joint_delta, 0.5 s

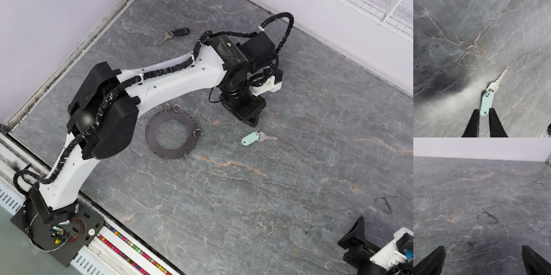R joints -4 89 20 42 -7 -4, 374 -311 62, 89 6 -45, 7 -100 1, 90. L joints -21 134 112 -58 28 -8, 435 62 45, -3 -49 -87, -26 -84 48, 10. Camera 169 7 769, 22 16 -96, 58 -81 0

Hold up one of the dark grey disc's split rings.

L551603634378674552501
